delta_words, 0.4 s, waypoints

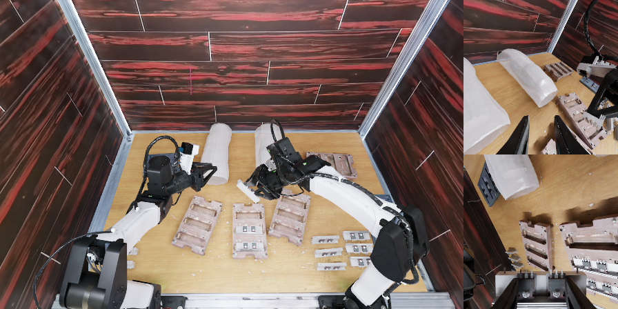R 64 703 429, -61 77 19, 70 63 -34, 44. L -73 666 483, 79 21 58, 61 -38 -69, 23. Camera 890, 0 78 63, 100 1 0

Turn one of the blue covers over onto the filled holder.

R left 5 down 57 near 6 tipaway 22 ccw 7 tipright 35 close 44 L left 93 down 56 away 54 tipaway 3 cw 1 tipleft 39 close 1
